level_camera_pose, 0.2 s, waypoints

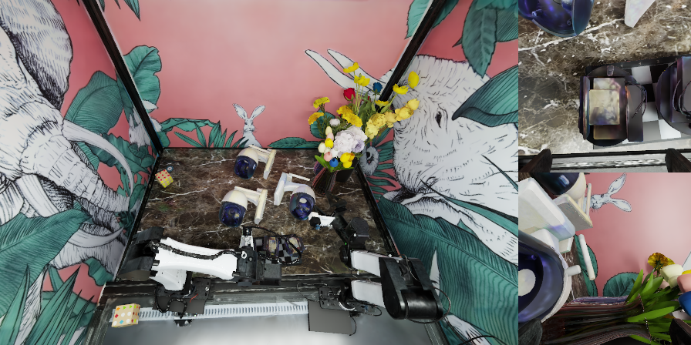R 294 747 438, -42 5 91, 24 -96 16, 94. L -12 785 228, -1 85 53, 100 2 -1, 85. Camera 920, 4 79 61, 100 -4 0
R574687360458505591524404516094 L497696307499585553600502499085

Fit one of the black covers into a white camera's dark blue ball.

R574687360459505591525405517094 L497709315500585552600501499085
